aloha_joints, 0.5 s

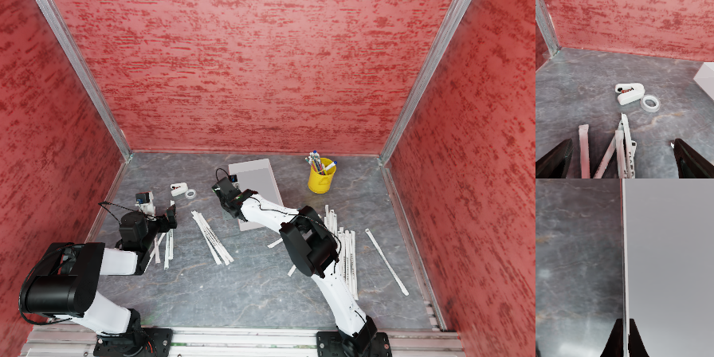R joints 45 132 103 -32 16 28, 425 56 46, 53 13 -84, 23 -97 -1, 3. L joints 2 90 20 51 0 -5, 386 310 96, 94 2 -34, 4 -100 8, 90. Camera -121 -55 894, 63 0 -78, 1 -100 1
[0.029, 1.569, 0.345, 0.883, 0.004, -0.092, 1.00, 0.783, 2.307, 1.801, -0.551, 0.272, 0.495, 0.03]

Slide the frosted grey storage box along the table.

[0.029, 1.569, 0.345, 0.883, 0.004, -0.092, 1.00, 0.855, 2.395, 1.966, -0.685, 0.380, 0.656, 0.01]
